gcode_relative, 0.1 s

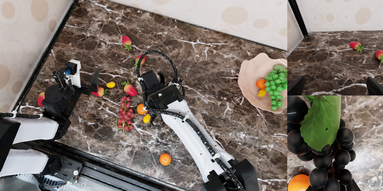R 328 -6 51, 19 -7 -98, -23 -97 2, 38. L 363 317 106, 97 7 -23, 6 -100 -7, 94. Camera 156 14 748, 27 9 -96, 33 -94 0

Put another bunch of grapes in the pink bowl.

T1 G91 G1 X-0.4 Y1.2 Z9.8 A0.1 B-0.2 C0.1 S30.4
